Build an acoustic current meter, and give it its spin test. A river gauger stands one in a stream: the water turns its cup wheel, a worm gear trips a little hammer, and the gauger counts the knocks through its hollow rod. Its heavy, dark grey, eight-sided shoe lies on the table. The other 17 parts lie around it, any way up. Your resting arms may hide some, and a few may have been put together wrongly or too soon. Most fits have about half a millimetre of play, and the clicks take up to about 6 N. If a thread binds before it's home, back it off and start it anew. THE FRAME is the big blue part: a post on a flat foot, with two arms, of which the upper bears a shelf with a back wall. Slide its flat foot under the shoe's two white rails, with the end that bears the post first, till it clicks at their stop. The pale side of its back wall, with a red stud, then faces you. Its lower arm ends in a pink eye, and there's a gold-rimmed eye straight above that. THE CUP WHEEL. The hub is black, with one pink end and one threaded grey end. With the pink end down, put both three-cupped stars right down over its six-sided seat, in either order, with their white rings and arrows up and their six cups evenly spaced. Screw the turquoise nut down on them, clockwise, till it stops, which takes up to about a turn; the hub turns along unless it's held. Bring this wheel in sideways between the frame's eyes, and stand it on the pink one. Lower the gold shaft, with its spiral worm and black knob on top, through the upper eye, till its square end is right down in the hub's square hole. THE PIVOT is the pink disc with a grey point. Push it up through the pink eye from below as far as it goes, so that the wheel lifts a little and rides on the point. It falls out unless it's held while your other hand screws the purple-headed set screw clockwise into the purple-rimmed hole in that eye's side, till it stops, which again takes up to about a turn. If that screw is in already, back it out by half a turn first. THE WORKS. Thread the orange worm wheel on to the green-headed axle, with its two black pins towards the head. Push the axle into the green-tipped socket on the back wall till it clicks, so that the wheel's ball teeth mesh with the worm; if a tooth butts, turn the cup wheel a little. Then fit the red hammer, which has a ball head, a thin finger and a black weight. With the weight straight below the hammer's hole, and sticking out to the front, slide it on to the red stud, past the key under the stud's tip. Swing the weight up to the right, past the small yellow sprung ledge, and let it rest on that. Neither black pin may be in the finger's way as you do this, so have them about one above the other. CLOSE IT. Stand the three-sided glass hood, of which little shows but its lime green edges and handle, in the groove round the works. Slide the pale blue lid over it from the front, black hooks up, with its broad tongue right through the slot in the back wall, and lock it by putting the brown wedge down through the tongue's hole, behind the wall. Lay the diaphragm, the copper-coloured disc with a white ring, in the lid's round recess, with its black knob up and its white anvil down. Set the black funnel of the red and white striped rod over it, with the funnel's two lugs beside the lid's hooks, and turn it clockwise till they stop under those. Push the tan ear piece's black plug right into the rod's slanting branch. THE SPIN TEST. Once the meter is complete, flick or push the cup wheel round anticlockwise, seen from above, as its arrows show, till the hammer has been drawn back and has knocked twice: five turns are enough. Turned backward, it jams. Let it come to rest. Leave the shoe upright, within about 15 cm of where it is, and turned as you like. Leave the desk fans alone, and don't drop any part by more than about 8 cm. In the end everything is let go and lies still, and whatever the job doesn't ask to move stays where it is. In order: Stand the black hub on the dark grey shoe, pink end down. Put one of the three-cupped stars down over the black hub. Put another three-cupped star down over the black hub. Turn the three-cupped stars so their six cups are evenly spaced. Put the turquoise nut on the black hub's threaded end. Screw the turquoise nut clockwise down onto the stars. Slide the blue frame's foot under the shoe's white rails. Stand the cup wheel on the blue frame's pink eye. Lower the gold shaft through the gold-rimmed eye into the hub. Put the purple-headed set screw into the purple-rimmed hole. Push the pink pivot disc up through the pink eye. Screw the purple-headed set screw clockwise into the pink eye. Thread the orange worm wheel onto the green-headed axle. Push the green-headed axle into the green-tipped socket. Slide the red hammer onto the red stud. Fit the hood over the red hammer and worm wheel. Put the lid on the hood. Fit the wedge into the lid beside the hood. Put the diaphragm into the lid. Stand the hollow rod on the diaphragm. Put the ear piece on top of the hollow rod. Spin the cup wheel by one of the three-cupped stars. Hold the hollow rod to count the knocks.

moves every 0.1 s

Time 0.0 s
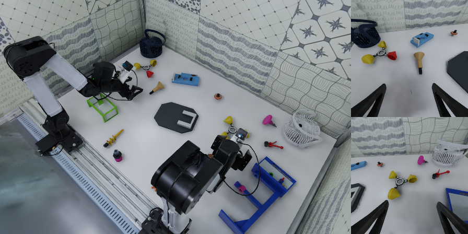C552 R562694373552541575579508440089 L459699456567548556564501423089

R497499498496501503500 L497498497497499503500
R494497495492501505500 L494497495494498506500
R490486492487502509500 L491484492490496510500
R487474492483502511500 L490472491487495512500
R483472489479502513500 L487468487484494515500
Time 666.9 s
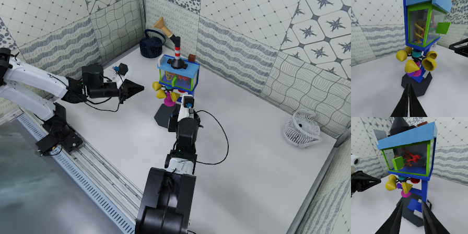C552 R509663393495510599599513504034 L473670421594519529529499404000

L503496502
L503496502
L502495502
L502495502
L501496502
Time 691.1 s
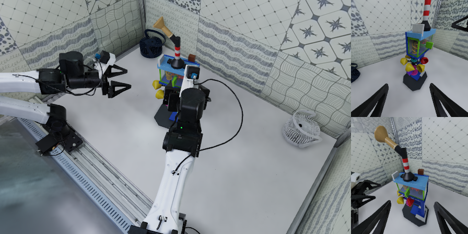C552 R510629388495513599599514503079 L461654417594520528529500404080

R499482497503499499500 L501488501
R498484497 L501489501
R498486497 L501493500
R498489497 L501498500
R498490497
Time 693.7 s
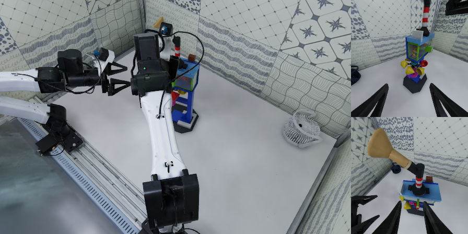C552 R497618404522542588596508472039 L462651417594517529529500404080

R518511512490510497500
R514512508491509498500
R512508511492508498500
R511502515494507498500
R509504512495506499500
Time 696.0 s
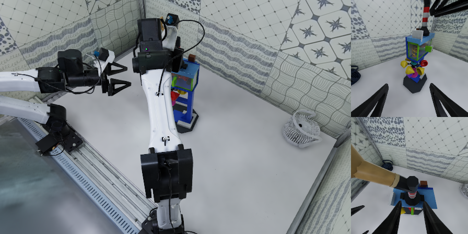C552 R503620411532550581593502462039 L462651417594517529529500404080

R501503513502497500500
R501506515501497500500
R500507516501497500500
R498504513501496500500
R498502511501497500500
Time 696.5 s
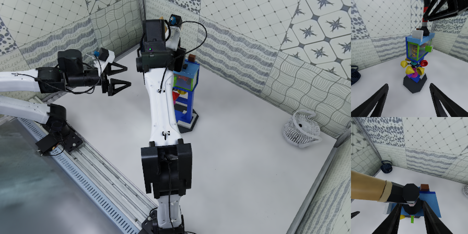C552 R505622415532550581592503462039 L462651417594517529529500404080

R499501510501497500500
R499502511501497499500
R498500509501497499500
R499499507
R500499505500498500500
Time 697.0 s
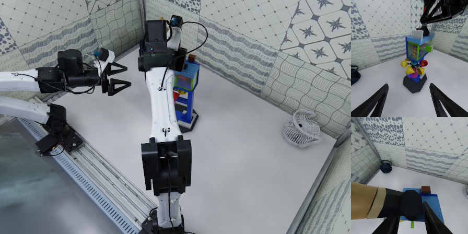C552 R505624417532550580592502462039 L462651417594517529529500404080

R500499504
R498499504
R497497503
R496495502
R496495502
R497495502
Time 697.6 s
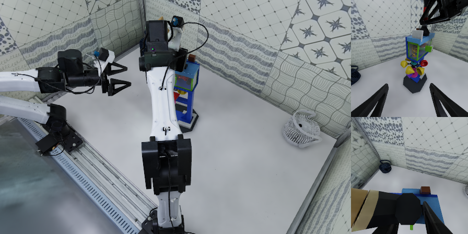C552 R506625417532551580592502462039 L462651417594517529529500404080

R497495502
R498495502
R499496501
R499497500
hold
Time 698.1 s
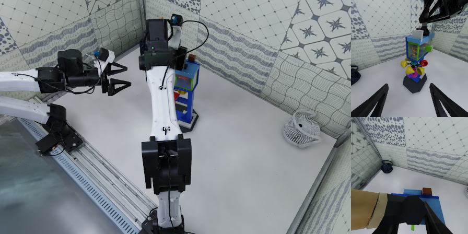C552 R505624418531550581593503463039 L462651417594517529529500404080

hold
hold
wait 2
R500501500500500499495
R500501500500500499495
R501501500500500500492
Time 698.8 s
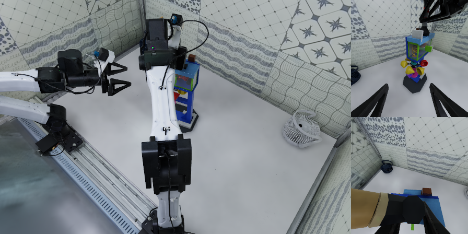C552 R505624418531550581593502464033 L462651417594517529529500404080

R501501500500501500492
R501501500500501500492
R500501500500501500492
R501501500500501500492
R501501500500501500492
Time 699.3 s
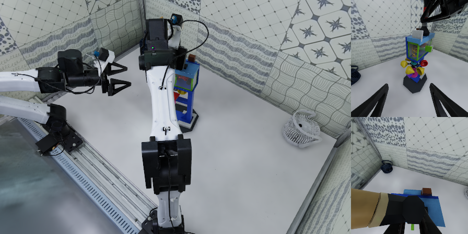C552 R505624418531550581593502463018 L462651417594517529529500404080

R501501500500501500492
R501501500500500500492
R501501500500500500495
R500501500500500500495
R499501500500500500506
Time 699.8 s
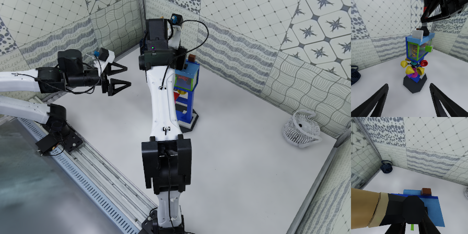C552 R505624418531550581593502463017 L462651417594517529529500404080

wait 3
R501501500500503500500
R501501500500506500500
R502501500500509500500
R502501500500510500500
R502501499500508501500
R502501499500506501500
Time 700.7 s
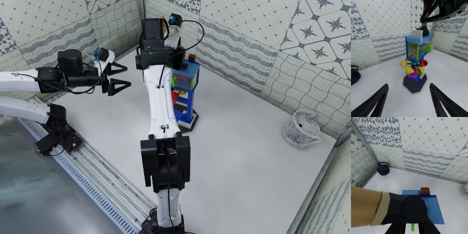C552 R506624418537549579590501457017 L462651417594517529529500404080

R502501499499504502500
R501501499499503502500
R502501499499503502500
R501501499500503502500
R501501499
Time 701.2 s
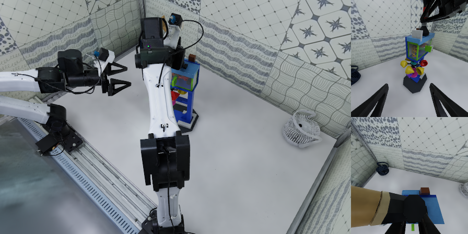C552 R506624418538549578590501456017 L462651417594517529529500404080

R501501499
R501501499
R501501499
R501501499
hold
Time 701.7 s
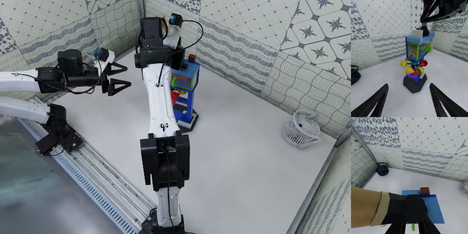C552 R506623418539549578589502454017 L462651417594517529529500404080

hold
R500501499500500500523
R499501499500500500523
R499500500499498498513
R499499501499497497500
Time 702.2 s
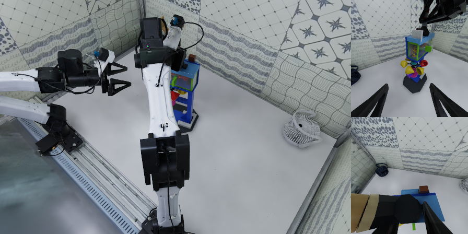C552 R506624417540550577587505451039 L462651417594517529529500404080

R499499502499496497500
R498499502499496497500
R498499502500497497500
R497499502500497498500
R498499502
